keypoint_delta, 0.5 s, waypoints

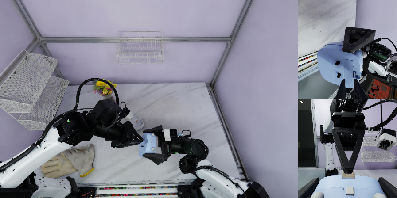R -7 585 252, -96 -27 -2, -2 0 100, 90. L -34 561 251, 76 65 1, 65 -76 2, 15. Camera 889, 0 78 63, 100 -1 0

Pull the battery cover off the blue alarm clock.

R500500500499500539501501459 L509501503500500494507493497
